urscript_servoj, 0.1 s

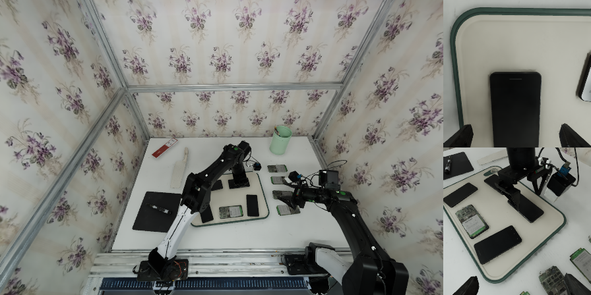R joints -11 61 42 -41 -51 -52, 252 -219 177, 46 70 -54, 83 -56 -1, 76. L joints -39 147 139 -73 10 45, 395 -53 60, 2 -23 -97, -99 -10 0, 78. Camera -123 60 899, 67 -2 -75, -4 -100 -1
servoj([-0.2000, 1.0640, 0.7326, -0.7198, -0.8858, -0.9103]) # right
rq_move(41) # right
servoj([-0.6771, 2.5634, 2.4288, -1.2680, 0.1703, 0.7778]) # left
rq_move(34) # left

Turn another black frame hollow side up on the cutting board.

servoj([-0.2000, 1.0640, 0.7326, -0.7206, -0.8858, -0.9103]) # right
rq_move(42) # right
servoj([-0.6739, 2.5428, 2.4007, -1.2483, 0.1812, 0.7742]) # left
